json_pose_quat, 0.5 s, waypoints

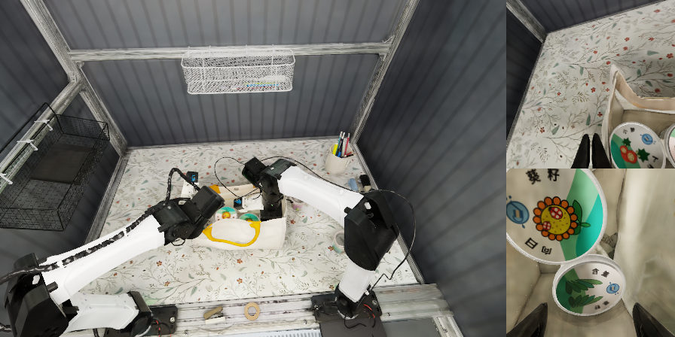R 275 -99 127, 14 -1 -99, 99 -6 14, 73. L 286 169 203, 76 30 -58, 9 -93 -36, 6. Camera -115 -22 825, 64 -4 -76, -7 -100 -1
{"right": {"position": [0.275, -0.099, 0.127], "rotation": [0.052, 0.728, 0.682, 0.046], "gripper": 0.073}, "left": {"position": [0.286, 0.169, 0.203], "rotation": [0.184, -0.889, 0.036, -0.418], "gripper": 0.006}}

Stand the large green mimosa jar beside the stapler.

{"right": {"position": [0.272, -0.102, 0.117], "rotation": [0.049, 0.739, 0.669, 0.063], "gripper": 0.074}, "left": {"gripper": 0.000}}
